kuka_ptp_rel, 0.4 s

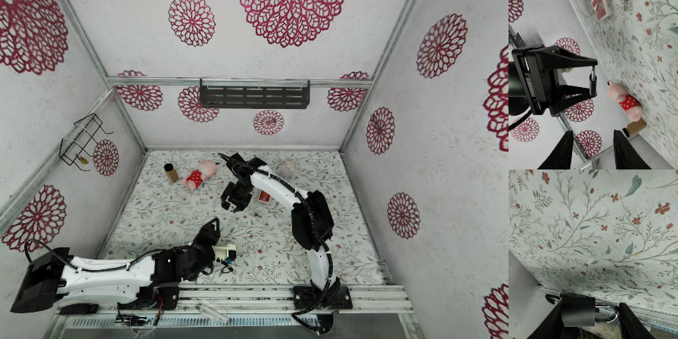R joints 40 116 104 -66 -26 63, 293 34 149, -10 46 -88, -37 -84 -40, 50. L joints -76 62 25 4 -58 86, 201 81 178, 93 -23 -27, -13 47 -87, 38. Camera -135 -57 878, 65 -1 -76, 0 -100 1

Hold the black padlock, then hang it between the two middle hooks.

R: GRIP(7.4)
L: PTP_REL {A1 5.31, A2 5.90, A3 -0.31, A4 9.79, A5 5.34, A6 5.22}
L: GRIP(38.8)
